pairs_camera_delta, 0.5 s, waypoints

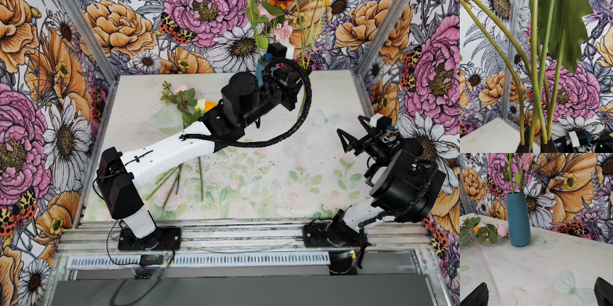R 400 -91 840, -54 -73 41, 84 -48 25, 94. L 177 -193 597, 81 -57 11, 53 64 -56, 9. Camera 888, -2 -48 -88

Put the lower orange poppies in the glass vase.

R: position x=+0 y=+0 z=+0 grip=-1 | L: position x=+9 y=-2 z=-8 rotation rx=+3.0 ry=+4.1 rz=-1.1 grip=-7
